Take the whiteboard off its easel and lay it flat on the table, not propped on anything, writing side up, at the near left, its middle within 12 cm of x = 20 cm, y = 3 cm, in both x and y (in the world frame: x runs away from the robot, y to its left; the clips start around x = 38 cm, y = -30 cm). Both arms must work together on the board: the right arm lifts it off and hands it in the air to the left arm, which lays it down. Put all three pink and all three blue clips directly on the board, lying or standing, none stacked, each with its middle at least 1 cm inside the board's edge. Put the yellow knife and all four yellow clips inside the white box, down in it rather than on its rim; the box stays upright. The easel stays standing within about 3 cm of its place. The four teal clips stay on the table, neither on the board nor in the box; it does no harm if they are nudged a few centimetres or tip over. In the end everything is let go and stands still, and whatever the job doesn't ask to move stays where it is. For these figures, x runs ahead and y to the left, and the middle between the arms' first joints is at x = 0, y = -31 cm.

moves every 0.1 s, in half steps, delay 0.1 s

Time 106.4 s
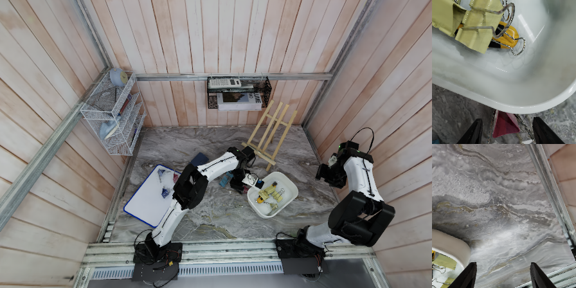C551 R624688346507599515588501452060 L535711348528594480451497413052

L499504503504496500500
L497498503504496500500
L495500504504496500500
L493500503503496501500
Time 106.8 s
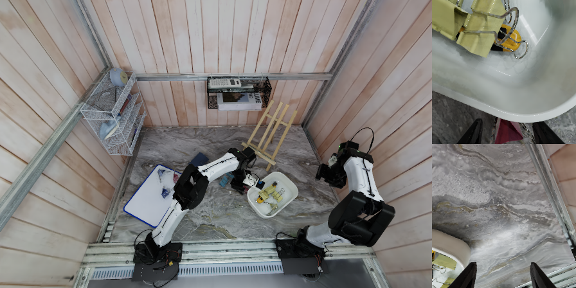C551 R624688346507599515588501452060 L535712347529594481450498413052

L493498503503496501500
L494496505504496500500
L494496505503496501500
L495494504504496500500
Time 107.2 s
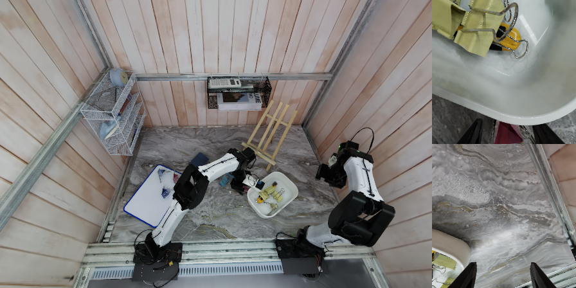C551 R624688346507599515588501452060 L535713347529594481451497413052

L499488507504496500500
L498488505
L500488504
L500490504
